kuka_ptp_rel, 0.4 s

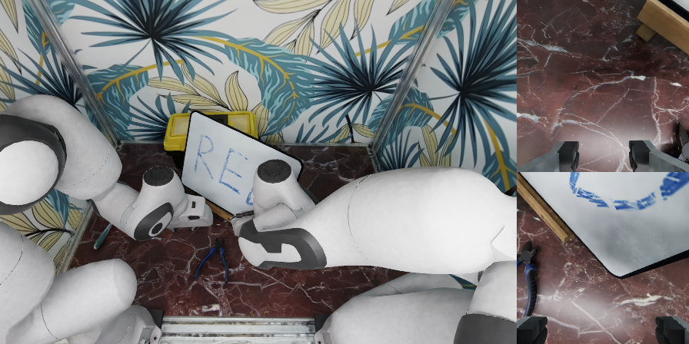R joints 22 -20 25 -168 12 150 64, 249 -79 177, 4 -1 -100, 27 -96 2, 78. L joints 24 2 -41 -171 14 173 10, 289 193 84, 1 0 -100, 8 -100 0, 38. Camera -102 -45 882, 62 0 -79, 2 -100 2

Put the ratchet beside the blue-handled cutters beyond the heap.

R: PTP_REL {A1 3.19, A2 21.11, A3 0.63, A4 11.06, A5 -31.01, A6 6.65, A7 27.04}
R: GRIP(38.6)
L: PTP_REL {A1 25.78, A2 -1.62, A3 -6.23, A4 -0.71, A5 -6.71, A6 -0.07, A7 33.91}
L: GRIP(37.1)
